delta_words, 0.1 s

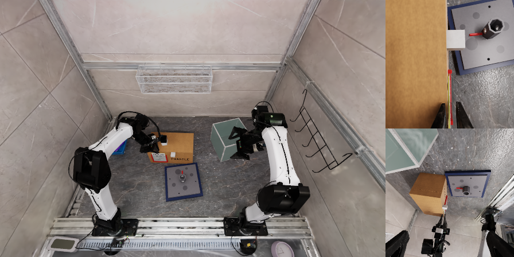R 188 614 407, -49 86 15, -3 15 -99, 94. L -192 754 476, 47 88 -2, -3 -1 -100, 12. Camera 905, 1 76 65, 100 -1 0

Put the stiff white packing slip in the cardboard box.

R right 0 tipaway 0 open 1 L up 1 away 2 tipaway 0 close 1
